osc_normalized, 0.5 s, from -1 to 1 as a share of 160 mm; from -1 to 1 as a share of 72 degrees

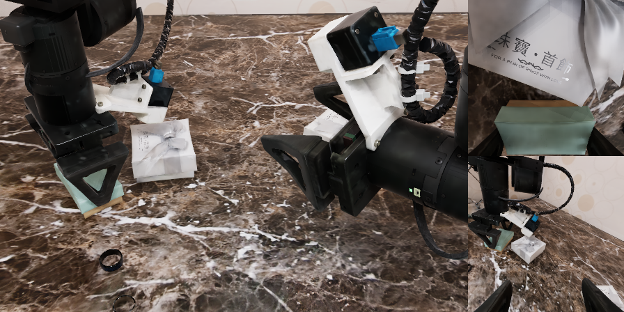R 205 -52 141, 72 68 -18, 70 -68 21, 73. L 257 179 31, -1 1 -100, -82 -58 0, 80. Camera -146 9 397, 76 0 -65, 0 -100 -1

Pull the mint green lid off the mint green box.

[0.111, 0.304, -0.016, 0.043, -0.036, 0.110, -0.46, -0.042, -0.137, 0.487, -0.043, 0.014, 0.024, -0.64]
